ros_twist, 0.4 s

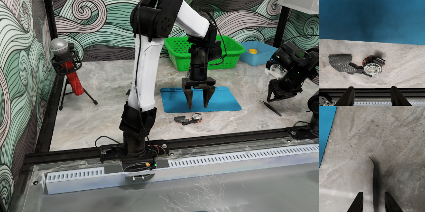R 169 -230 48, 49 8 -87, 15 -99 0, 31. L 150 69 62, -21 1 -98, -2 -100 -1, 52. Camera -662 364 557, 84 -17 -51, -18 -98 2

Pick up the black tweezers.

right_twist: {linear: {x: 0.001, y: -0.005, z: -0.056}, angular: {x: -0.01, y: 0.00, z: 0.05}}
right_gripper: {position: 0.030}
left_twist: {linear: {x: 0.000, y: 0.000, z: 0.000}, angular: {x: 0.00, y: 0.00, z: 0.00}}
left_gripper: {position: 0.052}
